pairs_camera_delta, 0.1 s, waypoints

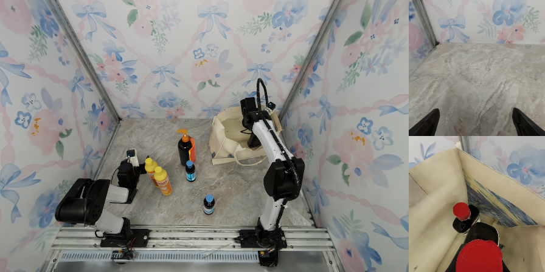R 293 -55 868, 57 2 82, 64 62 -46, 25. L -355 122 924, -10 -56 82, 100 -6 8, 92. Camera 889, 1 -63 -78

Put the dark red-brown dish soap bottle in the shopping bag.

R: position x=+11 y=+15 z=+23 rotation rx=-0.2 ry=+3.3 rz=+1.5 grip=-25 | L: position x=+0 y=+0 z=+0
